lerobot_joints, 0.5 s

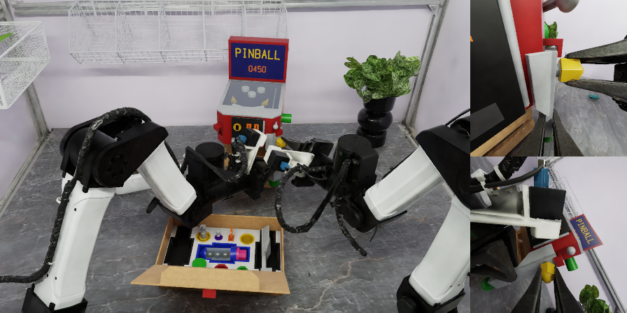R joints 25 85 22 64 -10 -65, 355 -114 191, 83 56 1, 23 -36 91, 19. L joints -42 120 53 65 14 2, 373 -92 125, 55 -83 -6, -83 -55 0, 8. Camera -357 22 678, 81 -3 -58, -4 -100 0
{"right_j1.pos": 24.6, "right_j2.pos": 85.0, "right_j3.pos": 22.0, "right_j4.pos": 63.8, "right_j5.pos": -10.3, "right_j6.pos": -64.5, "right_grip.pos": 21, "left_j1.pos": -42.4, "left_j2.pos": 120.4, "left_j3.pos": 53.1, "left_j4.pos": 64.5, "left_j5.pos": 14.0, "left_j6.pos": 1.8, "left_grip.pos": 9}

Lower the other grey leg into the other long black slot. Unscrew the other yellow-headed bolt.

{"right_j1.pos": 24.7, "right_j2.pos": 83.6, "right_j3.pos": 21.3, "right_j4.pos": 62.5, "right_j5.pos": -9.7, "right_j6.pos": -118.1, "right_grip.pos": 45, "left_j1.pos": -42.4, "left_j2.pos": 120.4, "left_j3.pos": 53.1, "left_j4.pos": 64.6, "left_j5.pos": 14.1, "left_j6.pos": 1.8, "left_grip.pos": 0}
